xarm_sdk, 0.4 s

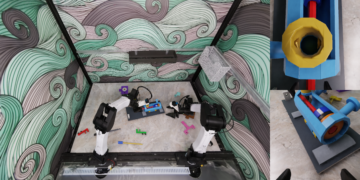R 349 -205 53, 22 88 -41, 96 -26 -4, 69. L 368 25 57, 11 -49 -86, -98 -21 0, 36. Camera -114 61 905, 64 1 -77, -1 -100 -2
right.set_servo_cartesian([349.3, -205.1, 53.4, -173.8, -65.5, 69.1])
right.set_gripper_position(621)
left.set_servo_cartesian([368.4, 25.5, 57.0, -180.0, -30.4, -77.7])
left.set_gripper_position(319)

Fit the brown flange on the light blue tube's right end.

right.set_servo_cartesian([349.3, -205.0, 53.3, -173.5, -65.5, 68.9])
right.set_gripper_position(629)
left.set_servo_cartesian([368.5, 25.0, 59.1, -179.8, -31.0, -78.1])
left.set_gripper_position(321)
